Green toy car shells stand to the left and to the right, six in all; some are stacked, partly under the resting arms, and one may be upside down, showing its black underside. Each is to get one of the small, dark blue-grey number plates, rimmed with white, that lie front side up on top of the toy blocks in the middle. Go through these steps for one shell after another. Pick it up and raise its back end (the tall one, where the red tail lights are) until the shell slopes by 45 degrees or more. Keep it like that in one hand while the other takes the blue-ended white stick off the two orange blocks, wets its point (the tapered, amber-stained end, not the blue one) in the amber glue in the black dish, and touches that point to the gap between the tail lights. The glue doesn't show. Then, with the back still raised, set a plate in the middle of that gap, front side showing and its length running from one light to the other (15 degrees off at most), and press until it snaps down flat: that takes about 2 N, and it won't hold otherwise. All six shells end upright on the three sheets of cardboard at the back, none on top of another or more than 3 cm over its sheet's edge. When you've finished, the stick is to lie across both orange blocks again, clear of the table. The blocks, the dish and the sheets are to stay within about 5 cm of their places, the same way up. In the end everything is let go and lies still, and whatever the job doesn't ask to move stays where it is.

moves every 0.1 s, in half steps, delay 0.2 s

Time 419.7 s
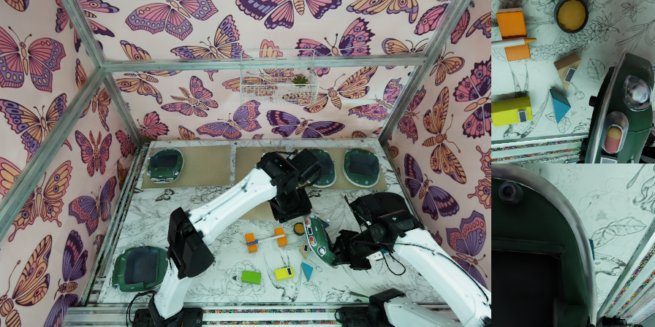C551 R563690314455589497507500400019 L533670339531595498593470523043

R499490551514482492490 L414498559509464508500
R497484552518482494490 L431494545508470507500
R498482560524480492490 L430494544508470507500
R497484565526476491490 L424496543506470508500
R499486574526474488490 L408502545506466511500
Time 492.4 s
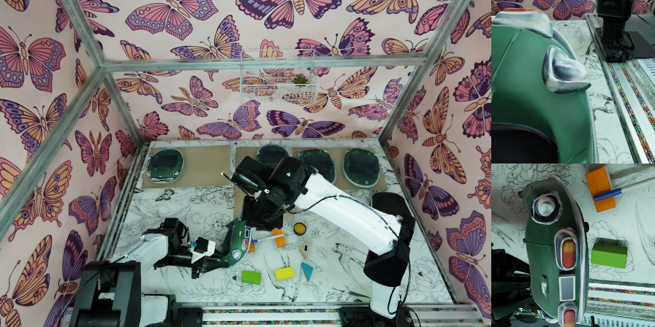C551 R503660327472596502595528489024 L486688313598520493493499400019

hold
hold
R524506512500500497540 L498496530496490508490
R550512519500500497540 L493494556491480514490
R575516528501498494540 L488492577490474520490
R580510532502498496532 L487492588487470523490
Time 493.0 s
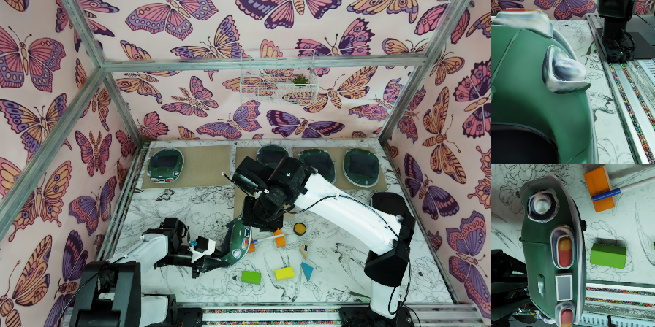C551 R505661328473596502596527488052 L486687314598520494494497400019

R566506527504494499524 L486496584487470523490
R565512526502492499508 L486498584487468523490
R568518526500492497500 L485496585490466523490
R573518530502492496500 L484492591493466523490
R576518530502492496500 L483490593495466524490
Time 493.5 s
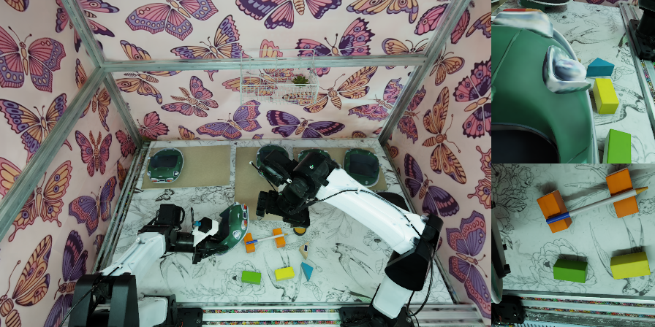C551 R521665334477597502596523485095 L485686326595531505509486401019

R575516528502490496500 L483490593495466524490
R575516528502490496500 L482494595494466525490
R576518527501490494500 L483496593492466526490
R576520527501490494500 L485494595494466525490
R576520527499490496500 L482492595495464526490
